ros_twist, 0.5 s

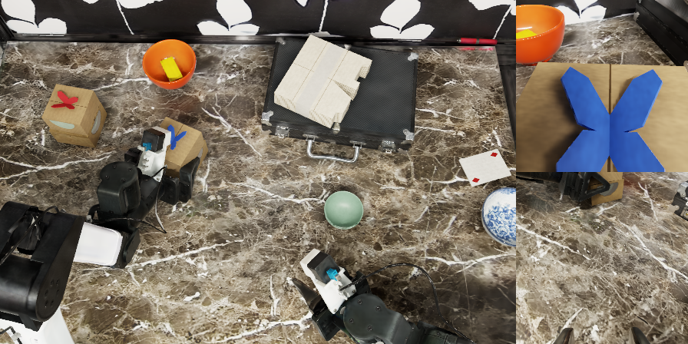R 178 -67 110, 65 60 -48, 68 -73 0, 36. L 427 177 45, 84 -38 -38, -40 -92 2, 83. Camera -1 -3 939, 40 2 -92, 1 -100 -2

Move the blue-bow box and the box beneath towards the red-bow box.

right_twist: {linear: {x: 0.000, y: 0.000, z: 0.000}, angular: {x: 0.00, y: 0.00, z: 0.00}}
right_gripper: {position: 0.036}
left_twist: {linear: {x: 0.012, y: 0.011, z: -0.006}, angular: {x: 0.01, y: 0.01, z: 0.02}}
left_gripper: {position: 0.080}
